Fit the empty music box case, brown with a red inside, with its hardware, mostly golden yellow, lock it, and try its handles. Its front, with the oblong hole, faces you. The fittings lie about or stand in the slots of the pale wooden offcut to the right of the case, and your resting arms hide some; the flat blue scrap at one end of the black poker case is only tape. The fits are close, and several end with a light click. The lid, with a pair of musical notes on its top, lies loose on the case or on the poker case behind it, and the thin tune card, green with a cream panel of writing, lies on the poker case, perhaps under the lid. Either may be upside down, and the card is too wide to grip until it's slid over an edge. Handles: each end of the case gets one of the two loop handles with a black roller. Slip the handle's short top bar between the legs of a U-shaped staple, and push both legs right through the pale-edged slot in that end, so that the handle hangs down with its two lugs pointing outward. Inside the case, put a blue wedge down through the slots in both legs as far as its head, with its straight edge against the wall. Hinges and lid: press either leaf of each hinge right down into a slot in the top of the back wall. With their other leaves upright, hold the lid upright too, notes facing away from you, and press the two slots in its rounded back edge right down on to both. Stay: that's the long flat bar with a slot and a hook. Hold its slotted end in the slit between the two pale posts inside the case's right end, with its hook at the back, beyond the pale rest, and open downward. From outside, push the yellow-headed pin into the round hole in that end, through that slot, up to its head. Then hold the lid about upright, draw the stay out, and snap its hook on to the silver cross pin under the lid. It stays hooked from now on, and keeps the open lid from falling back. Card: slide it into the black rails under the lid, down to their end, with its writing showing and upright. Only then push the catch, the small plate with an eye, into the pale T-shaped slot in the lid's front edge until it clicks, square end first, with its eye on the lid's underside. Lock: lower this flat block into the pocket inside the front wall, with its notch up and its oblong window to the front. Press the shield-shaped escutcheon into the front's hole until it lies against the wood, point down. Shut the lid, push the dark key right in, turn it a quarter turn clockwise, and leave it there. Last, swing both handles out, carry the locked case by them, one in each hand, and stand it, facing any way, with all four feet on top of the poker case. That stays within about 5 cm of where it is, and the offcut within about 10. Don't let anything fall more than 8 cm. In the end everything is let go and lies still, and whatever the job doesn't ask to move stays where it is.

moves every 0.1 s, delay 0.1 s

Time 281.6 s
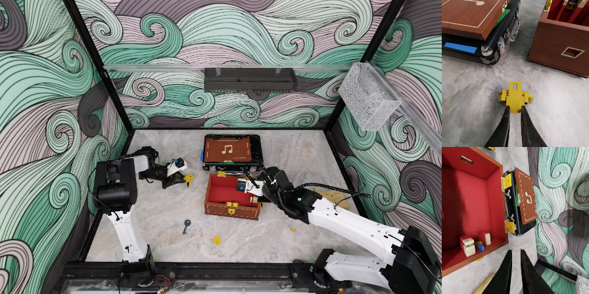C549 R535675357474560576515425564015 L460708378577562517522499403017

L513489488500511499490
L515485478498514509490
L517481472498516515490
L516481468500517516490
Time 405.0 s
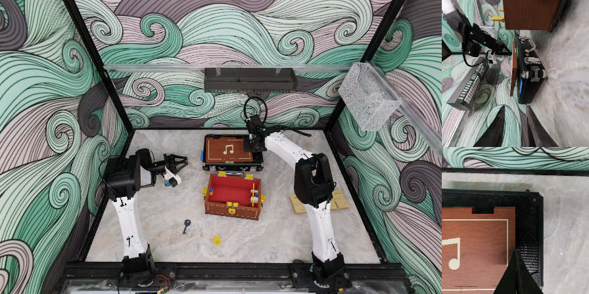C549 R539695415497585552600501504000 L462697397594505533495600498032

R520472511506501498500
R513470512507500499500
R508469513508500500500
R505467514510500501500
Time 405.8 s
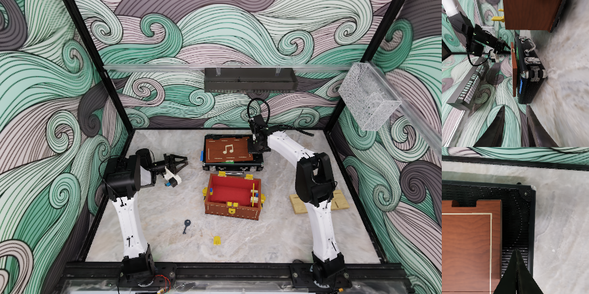C549 R544697414500588548600498504000 L462697397594505533495600498032

R501467513510501502500
R500471509508500502500
R499477505506500501500
R500488502503500501500
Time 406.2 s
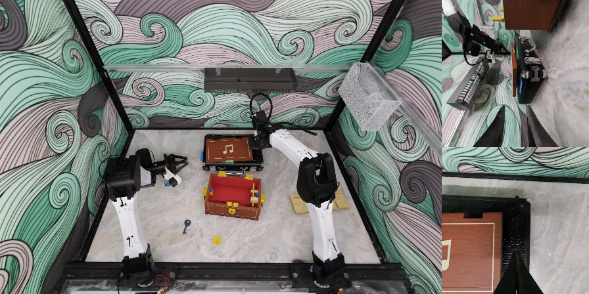C549 R544690418499584554600499503000 L462697397594505533495600498032

hold
R501506499
R501506499
R501507499
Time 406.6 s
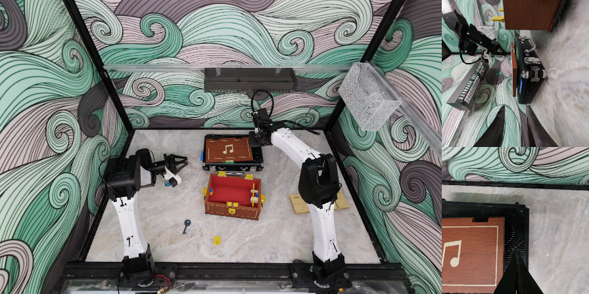C549 R544687418498582557600500503000 L462697397594505533495600498032

R500506499
R500506499
R500506499
R500506499
R500506499
R500505499
R498512499
R496520499
R496525500
R496530500
R497529501
R497525501
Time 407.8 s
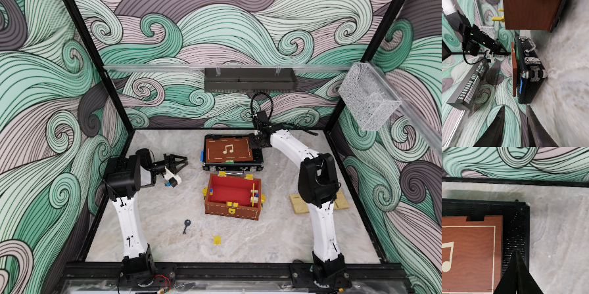C549 R544691418499583556600499503000 L462697397594505533495600498032

R497520502
R496515501
R496515501
R497516500
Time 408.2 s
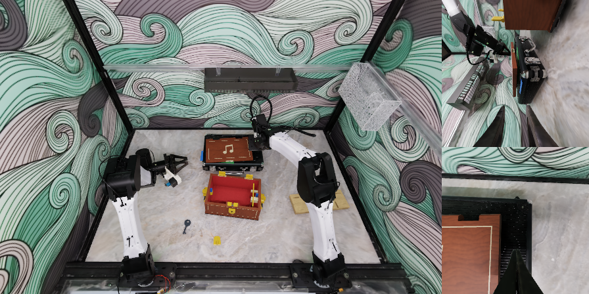C549 R544695419499583556600499503000 L462697397594505533495600498032

R498519500
R498520499
R497518499
R497514499
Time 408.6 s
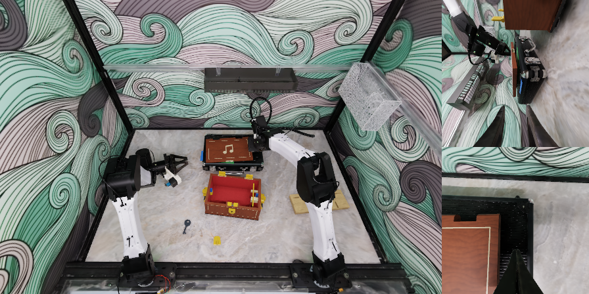C549 R544697419498583556600500503000 L462697397594505533495600498032

R497511499
R498510498
R498510498
R498510498
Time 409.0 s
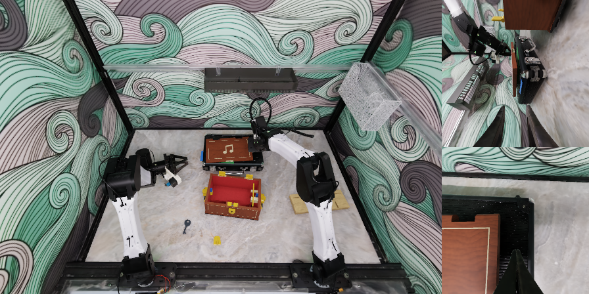C549 R544698419498582557600500503000 L462697397594505533495600498032

R498509498
R499506499
R499503499
hold
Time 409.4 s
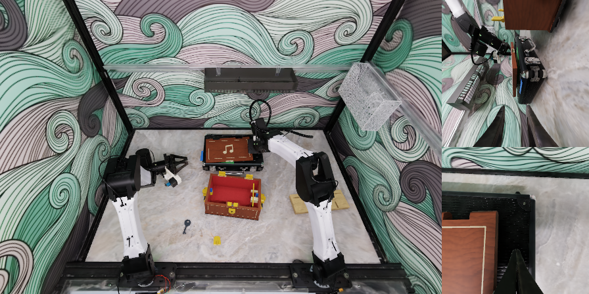C549 R544700419499583556600499503000 L462697397594505533495600498032

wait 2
R495498499
R490497497
R487497498
R486497498
